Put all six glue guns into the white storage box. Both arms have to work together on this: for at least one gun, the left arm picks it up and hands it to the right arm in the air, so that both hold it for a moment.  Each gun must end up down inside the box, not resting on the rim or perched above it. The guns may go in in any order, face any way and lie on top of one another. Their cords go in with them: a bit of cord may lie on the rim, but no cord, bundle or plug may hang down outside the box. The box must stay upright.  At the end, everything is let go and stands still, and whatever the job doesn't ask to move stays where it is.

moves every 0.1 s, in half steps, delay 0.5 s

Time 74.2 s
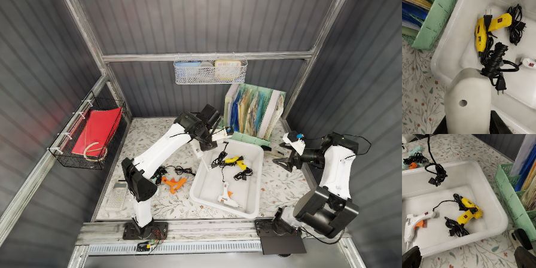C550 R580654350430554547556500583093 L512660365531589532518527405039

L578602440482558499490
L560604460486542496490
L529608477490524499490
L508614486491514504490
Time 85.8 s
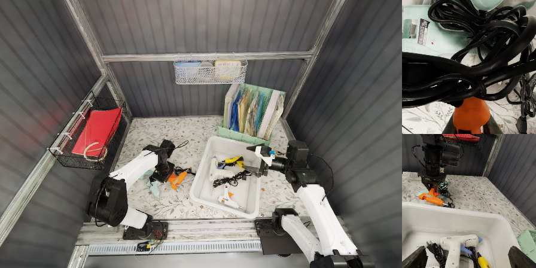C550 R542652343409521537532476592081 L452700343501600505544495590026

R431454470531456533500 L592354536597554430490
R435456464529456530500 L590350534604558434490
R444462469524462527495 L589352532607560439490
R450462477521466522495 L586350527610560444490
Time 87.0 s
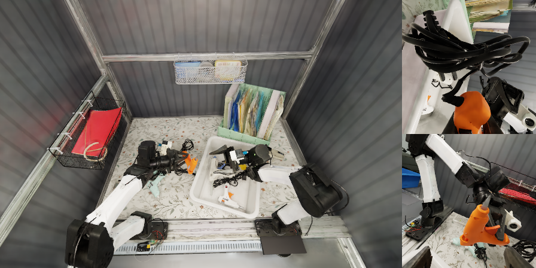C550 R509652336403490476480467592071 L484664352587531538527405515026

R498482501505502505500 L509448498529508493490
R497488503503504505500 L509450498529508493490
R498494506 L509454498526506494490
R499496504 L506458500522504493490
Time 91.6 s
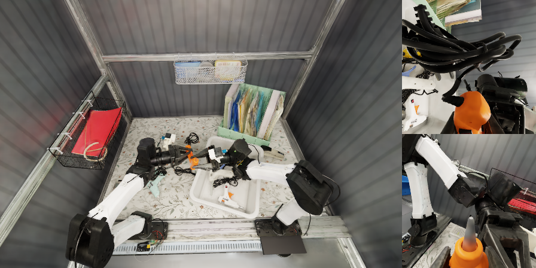C550 R488645333404489475480468593033 L488655353592516534520402491039

R503492497
R514496504496500501490 L488510484497506503500
R524502510488500497490 L473518470492510506500
R533506531463512484490 L431528463491502512500
R537512547439520474490 L396534464491492518500
R536516553415532461490 L366552481494470540500
R529528553399538453490 L356572491491458560500
R530540543390544446490 L357594502484452576500
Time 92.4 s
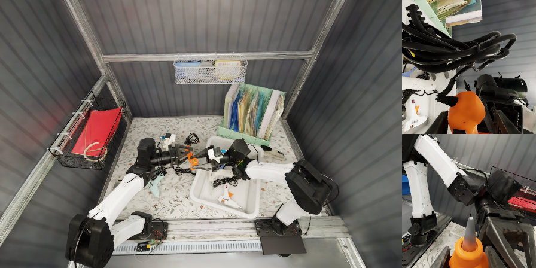C550 R488646333404489475479469593033 L487656352592517534521403492051

R536544536391548444490 L352608511479450589500
R554552516395554443490 L351612515470458598500
R568562499398556440490 L346610520465462601500
R586570481403558437490 L342604519459470603500
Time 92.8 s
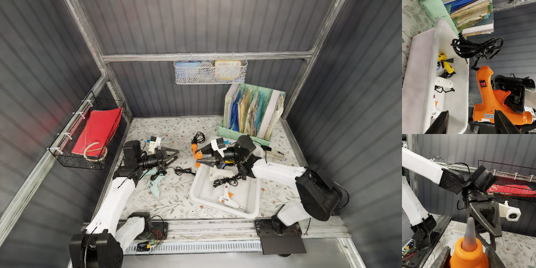C550 R493643339401493487488493599033 L468659352584528547533405497051

R597574470405560436490 L343598515454476604500
R575568480414564432490 L346590513449484600500
R552562497420564427490 L352584511444490597500
R544558507430566422490 L374576506445498583500
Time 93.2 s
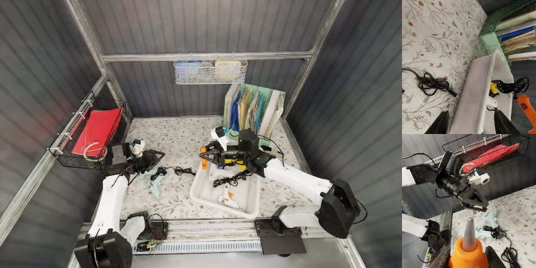C550 R498643343402515509514538592033 L447671356552559561565426516051

R554568508437570415490 L393564505446504571500
R573572496450570408490 L424546499458504549500
R586566487462570407490 L451532497469504531500
R577574489477562413490 L472518489481504518500
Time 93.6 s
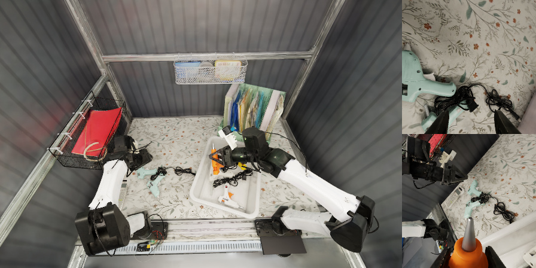C550 R508646342415547525551559562033 L425686361510586549587468537051

R567586491488556418490 L485508486485504510500
R537628493490538442490 L490506485488502507500
R507656496491522464490 L493506486488502505500
R501680496488514476490 L493508486488502505500
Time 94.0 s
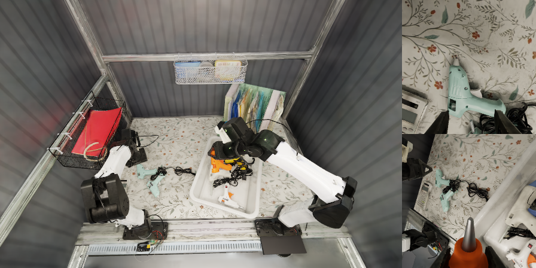C550 R509648345446578531584546529033 L411696365483594529592504540051

R492686498488510482490 L495508486489502503500
R488674499491508487490 L497508487491502504500
R493664496493506488490 L499506489493500502500
R502632492494504490490 L500504494
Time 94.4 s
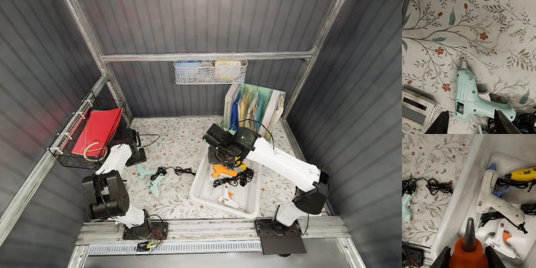C550 R513660344481592534598517508033 L409696365479594527592509539051

R511606490494504490490 L499502496
R518576488494504490490
R524560486493504488490
R527546484493504488522
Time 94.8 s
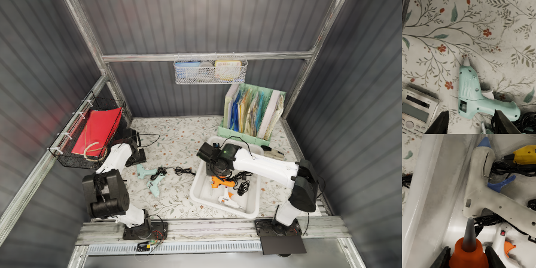C550 R513688344492595529600508504033 L409697364478594524592512538051

R529538483491504485522
R529534483491502485520
R530534481491502485500
R530534481491502485500
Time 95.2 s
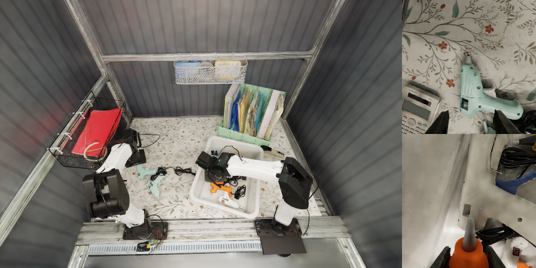C550 R511701344492596528600507504033 L409697363477595522592513538051

R532534481491504485500
R535522476490504483500
R536504474490504483500
R533466469491502485500
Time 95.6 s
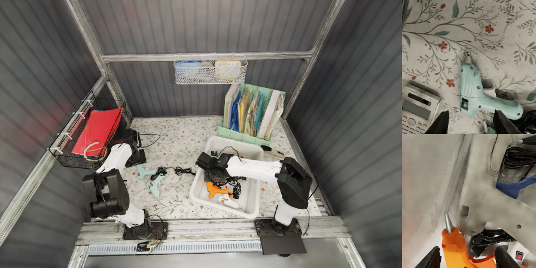C550 R511702344492595529600507504053 L409697363477595522592513538051

R531436467491502485500
R524384471494500490500
R518344478
R512334487502500501500
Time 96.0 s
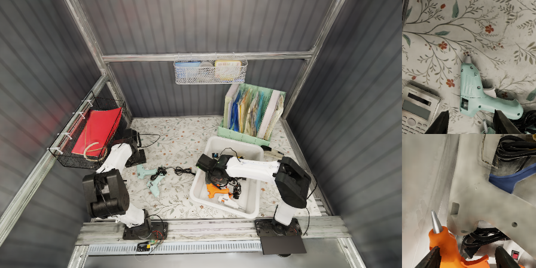C550 R514705342497596526600503502053 L409697363477595522592513538051

R513346491501500502500
R512390493500502500500
R510424494499502502500
R510462492
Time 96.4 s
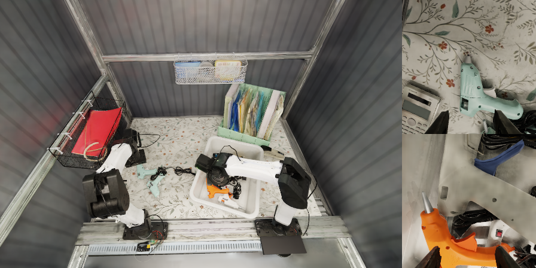C550 R516697339503597522600496503053 L409697363477595522592513538051

R510482492
R508490494
R505490497
R502490499
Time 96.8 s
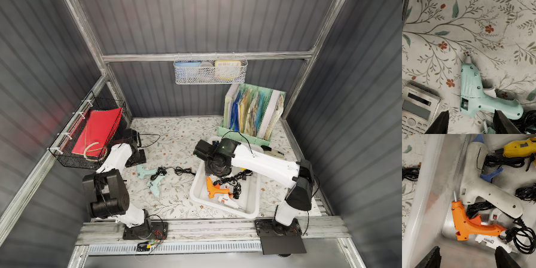C550 R513675340497597526600502503053 L409697363477595522592513538051

R501490498
R500490500
R500492500
hold
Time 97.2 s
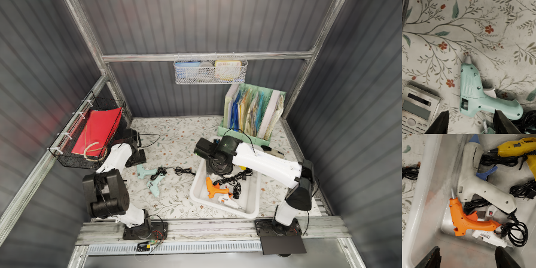C550 R515672339499597525600501502053 L409697363477595523592513538051

hold
hold
hold
hold
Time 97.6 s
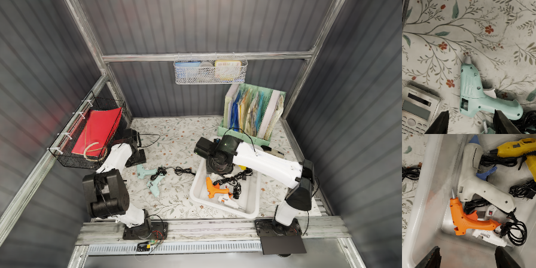C550 R515671339498597525600501502053 L409697363477595523592513538051

R512496493497498503500 L497512510504498501500
R526492486494496507500 L495522519510494501500
R571482473490492514500 L491552525510492501500
R613470463491492520500 L489584520506490500500
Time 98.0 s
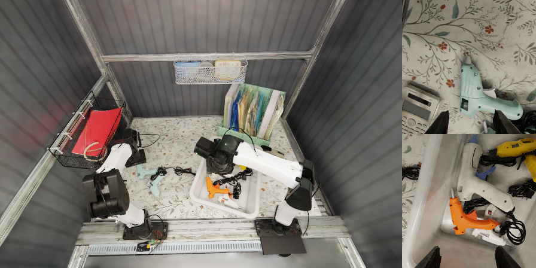C550 R515671339499597525600501502053 L409697363477595523592513538051

R645458459497488526500 L488598515500492500500
R654454456506484531500 L486596513498494499500
R652462449516478527500 L482578512498496499500
R649470446522472520500 L483566508
R633474450529470514500 L489550501498498499500
